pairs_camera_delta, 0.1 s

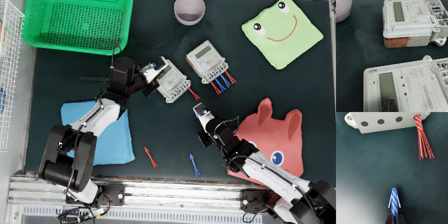R 123 33 917, -35 -40 84, 83 -56 8, 5. L -26 -135 903, 69 -38 62, 54 84 -9, 0. Camera 940, 0 -13 -99

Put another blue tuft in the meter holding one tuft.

R: position x=-19 y=-43 z=-7 rotation rx=+4.7 ry=-4.9 rz=-7.3 grip=-5 | L: position x=-3 y=+6 z=+7 rotation rx=-2.0 ry=-0.9 rz=-0.4
